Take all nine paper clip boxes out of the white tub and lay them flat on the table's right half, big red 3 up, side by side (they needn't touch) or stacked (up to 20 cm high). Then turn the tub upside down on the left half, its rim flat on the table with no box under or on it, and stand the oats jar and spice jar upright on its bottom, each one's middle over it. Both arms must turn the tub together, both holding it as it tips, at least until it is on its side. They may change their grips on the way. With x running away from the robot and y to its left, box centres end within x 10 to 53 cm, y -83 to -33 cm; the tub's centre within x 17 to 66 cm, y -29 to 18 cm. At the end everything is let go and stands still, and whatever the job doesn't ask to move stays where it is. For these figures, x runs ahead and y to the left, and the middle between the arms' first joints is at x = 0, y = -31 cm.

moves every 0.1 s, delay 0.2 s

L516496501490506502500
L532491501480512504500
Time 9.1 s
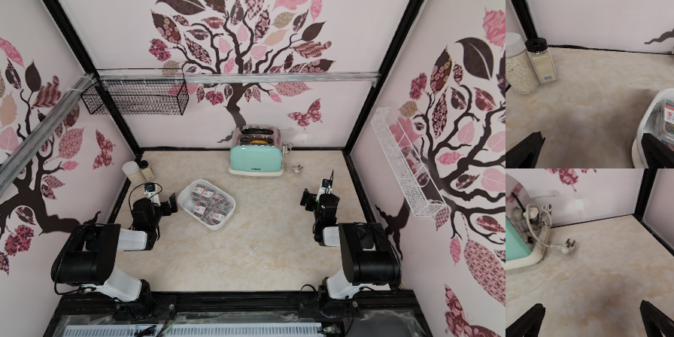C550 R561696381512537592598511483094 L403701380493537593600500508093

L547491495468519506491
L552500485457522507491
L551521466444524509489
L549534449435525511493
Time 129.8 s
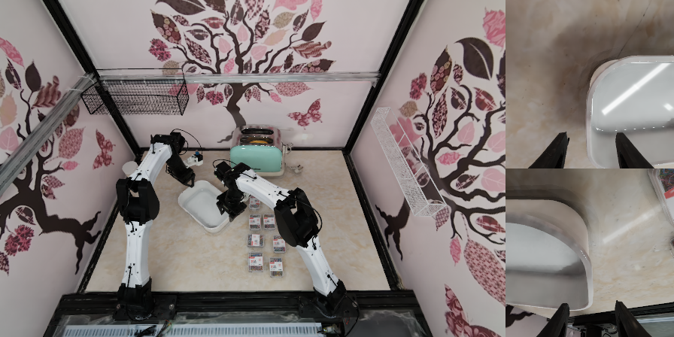C550 R469702358470594482573511432046 L426702394516599497574486434045

R501503499
hold
R501501501
hold
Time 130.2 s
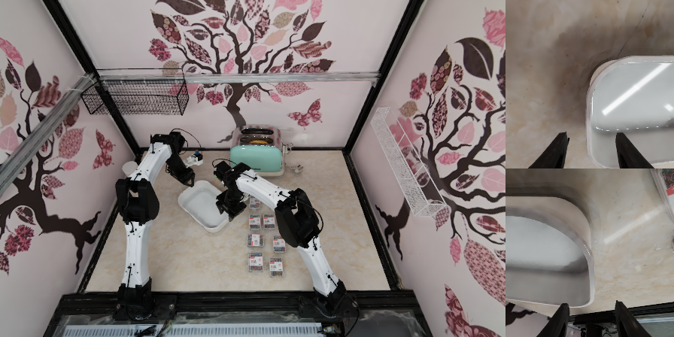C550 R468701357469594483573512433046 L426702394516599497574486434045

R500512502 L500510499498501501500
R498524503 L499519498495501503500
R498532503 L499527497493501505500
R496536505 L499535497491502507500
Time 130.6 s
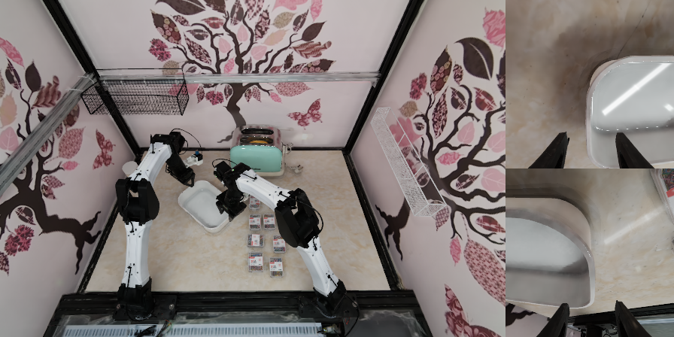C550 R468702357469594484573512433046 L426702394516599497574486434045

R496529505 L498541497490501508500
R497524505 L498543495489501508500
R499519502 L498534495491501506500
R500517501 L498524496494500505500
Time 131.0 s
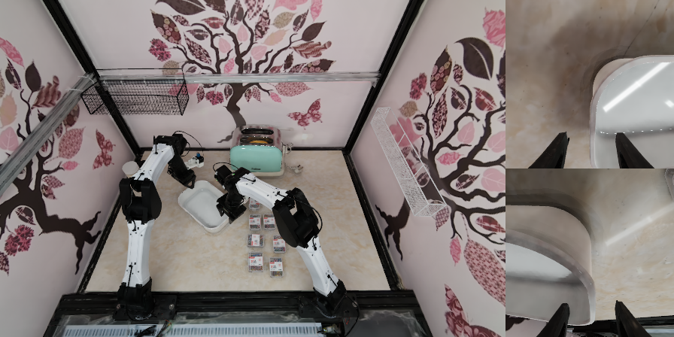C550 R468707358468594485573514433046 L426707394512599493574486434045

R501517500498500497500 L498517498496500504500
R502517499497500497500 L499515498496500503500
R502515499497500497500 L499515498496500503500
R501509499 L499515498496500503500
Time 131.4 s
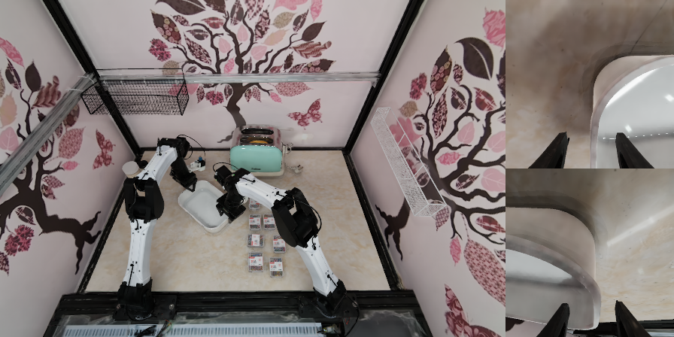C550 R467709359468594485573514433046 L425710394509599490574486434045

L499514497496500502500
R499497501 L500511497497500502500
R499497501 L499505498
R499497501
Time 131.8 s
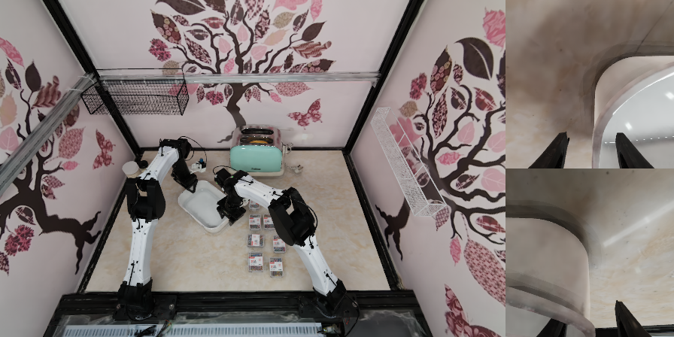C550 R468712358471594483573511433046 L425713394507599488574486434045

R499497501
R499497501
R500499500
hold
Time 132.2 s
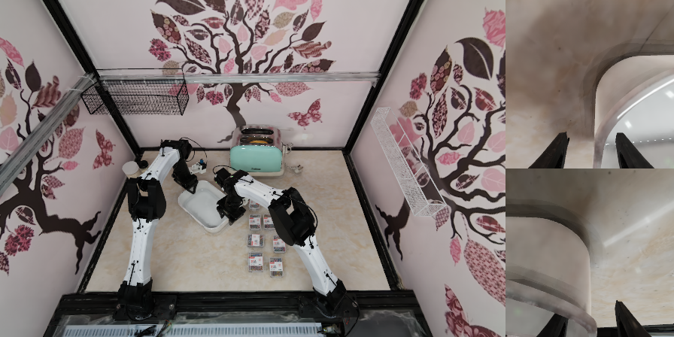C550 R468712359470594483573511433046 L425714394506599487574486434045

R501501499500500500460 L500500499500500499460
R501501500500500500460 L500500499500500499460
R501501500500500500476 L500500500500500499476
R501501499500500500495
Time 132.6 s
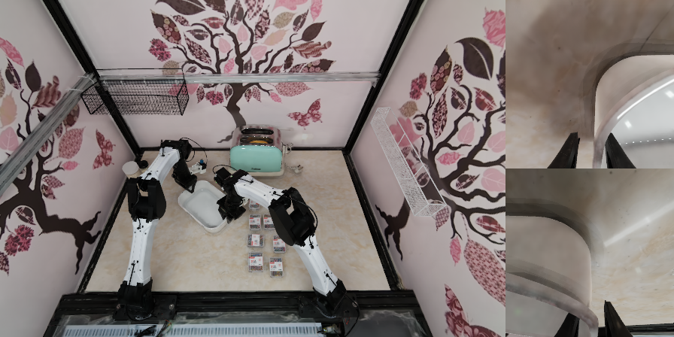C550 R467712359470594483573511433015 L425714393507599486574486434014

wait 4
L501499501
hold
hold
hold
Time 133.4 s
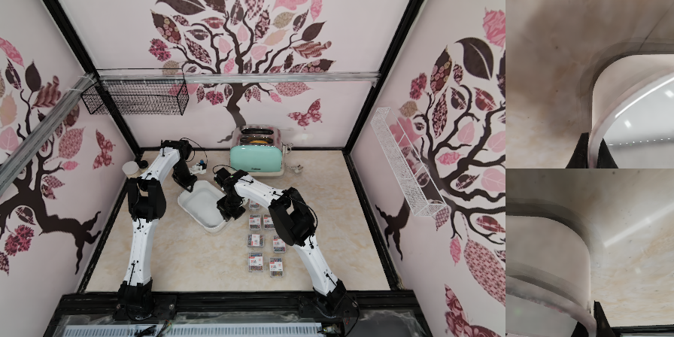C550 R467712359470594483574512433005 L425714393507599486574486434004

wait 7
R508493499501499495496 L502486504504499497496
R514487499502498490496 L504472508509498494496
R518472505507495485496 L504456513515495490496
R520459510512492482496 L503441518521493486496
R516455520518489482496 L497433524527491485496
